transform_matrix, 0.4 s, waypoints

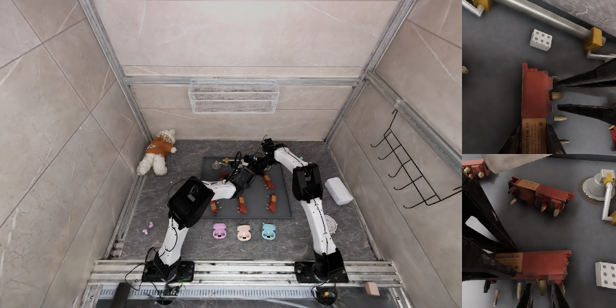R 466 -30 41, -13 76 -63, 99 16 -1, 18. L 419 0 35, 67 -14 -73, 16 -93 33, 23. Camera -121 62 902, 64 0 -77, 0 -100 1
right matrix: -0.090 0.988 -0.127 0.466 0.629 0.155 0.762 -0.030 0.773 -0.011 -0.635 0.041; gripper: 0.018
left matrix: 0.724 0.164 0.670 0.419 0.343 -0.928 -0.143 0.000 0.599 0.333 -0.728 0.035; gripper: 0.023

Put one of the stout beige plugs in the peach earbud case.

right matrix: -0.082 0.988 -0.134 0.464 0.631 0.155 0.760 -0.029 0.772 -0.022 -0.636 0.037; gripper: 0.017
left gripper: 0.018
